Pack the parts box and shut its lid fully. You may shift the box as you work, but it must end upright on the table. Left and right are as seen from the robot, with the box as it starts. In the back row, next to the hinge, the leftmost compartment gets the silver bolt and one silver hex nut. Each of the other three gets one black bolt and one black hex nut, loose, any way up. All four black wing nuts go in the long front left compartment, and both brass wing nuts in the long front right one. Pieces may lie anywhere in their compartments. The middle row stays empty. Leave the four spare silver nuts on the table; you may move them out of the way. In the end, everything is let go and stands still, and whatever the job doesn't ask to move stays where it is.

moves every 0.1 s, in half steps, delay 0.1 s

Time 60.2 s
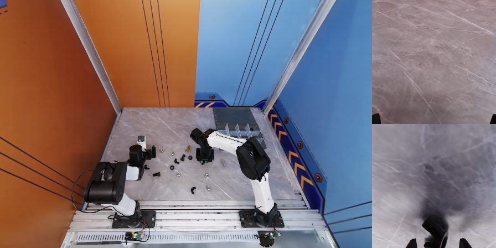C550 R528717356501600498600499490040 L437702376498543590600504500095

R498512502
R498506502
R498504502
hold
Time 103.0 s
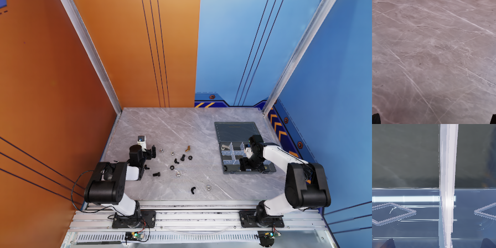C550 R591714341500600505600500500079 L437702376498543590600504500095

R502506401484500500500
R501506417482500501500
R502506430482500501500
R502460456480500501500
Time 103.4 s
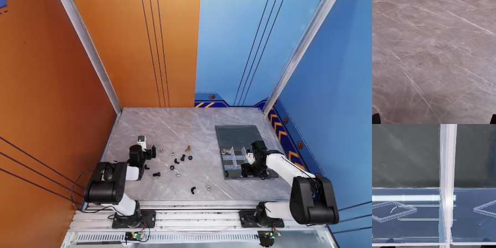C550 R591713334500600507600500500079 L437702376498543590600504500095

R501414476480500501500
R500396488484500502500
R498398500490500501500
R494422503490500501500
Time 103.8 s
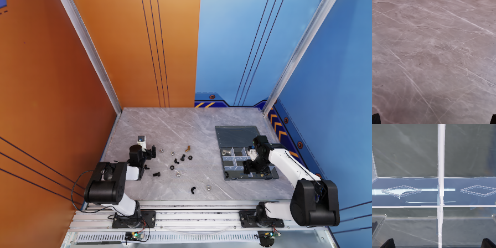C550 R591703334500600503600500500079 L437702376498543590600504500095

R490434515490500501500
R488452531492500501500
R485468534494500501500
R486480530
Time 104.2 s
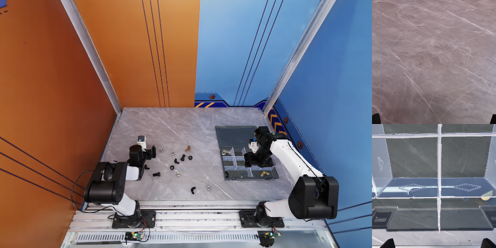C550 R591693339500600500600500500079 L437702376498543590600504500095

R488482527
R489482525
R489482523
R489482521
